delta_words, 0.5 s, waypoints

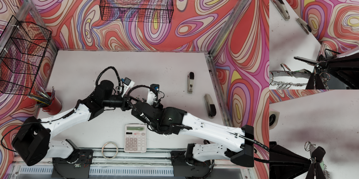R 58 691 332, -18 62 76, 97 25 2, 2. L 30 718 341, 96 27 6, 25 -75 -61, 2. Camera 932, 1 87 50, 100 -1 0

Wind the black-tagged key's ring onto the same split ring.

R right 7 down 2 tipaway 1 ccw 1 tipleft 1 close 2 L right 0 close 2
